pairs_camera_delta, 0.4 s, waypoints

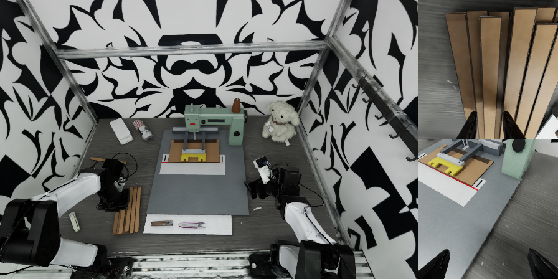R 189 157 865, -40 -16 90, 87 -39 31, 89. L -353 277 864, 1 65 76, 99 -10 7, 27. Camera 875, -2 -64 -77

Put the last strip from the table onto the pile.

R: rotation rx=+0.1 ry=+0.0 rz=+0.0 grip=+1 | L: position x=-8 y=-29 z=-14 rotation rx=+10.0 ry=-2.1 rz=-4.4 grip=+1
